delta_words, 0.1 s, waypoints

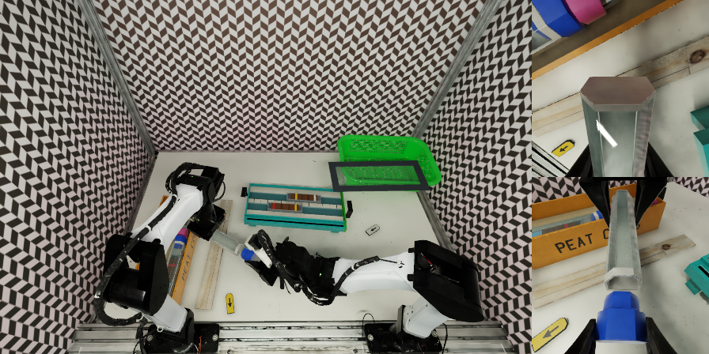R -34 755 318, -76 48 44, 50 -1 87, 37. L -168 757 397, -2 100 2, 49 -1 87, 37. Camera 883, 0 77 63, 100 -1 0

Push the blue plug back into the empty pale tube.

R left 1 up 1 near 1 tipaway 0 close 12 L right 2 near 1 tipaway 0 close 12
